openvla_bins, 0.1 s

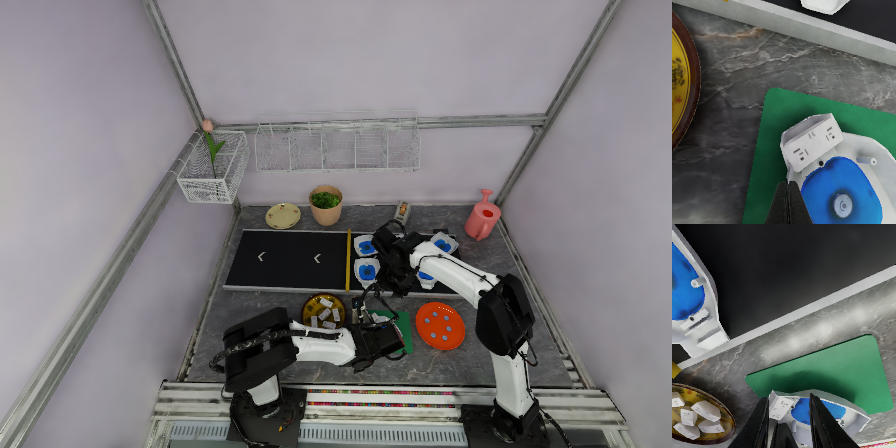R 165 212 866, -7 65 76, 86 42 -28, 27. L 95 324 843, 16 6 99, 97 -22 -14, 2. Camera 894, -3 -65 -76

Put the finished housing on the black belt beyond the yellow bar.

129 114 139 141 113 118 70 121 120 126 129 126 124 0
